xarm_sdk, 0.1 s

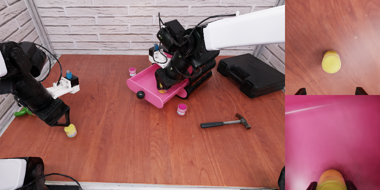R 353 -30 106, 35 26 -90, 61 -79 1, 32. L 199 299 97, 18 -11 -98, -55 -84 0, 57. Camera -128 33 502, 73 2 -68, 2 -100 -1
right.set_servo_cartesian([353.5, -29.6, 106.4, 179.4, -26.0, 38.2])
right.set_gripper_position(311)
left.set_servo_cartesian([198.9, 299.1, 96.8, -179.8, -12.3, -33.2])
left.set_gripper_position(547)

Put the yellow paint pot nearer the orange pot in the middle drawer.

right.set_servo_cartesian([353.5, -29.6, 106.7, 179.5, -26.2, 38.1])
right.set_gripper_position(211)
left.set_gripper_position(554)
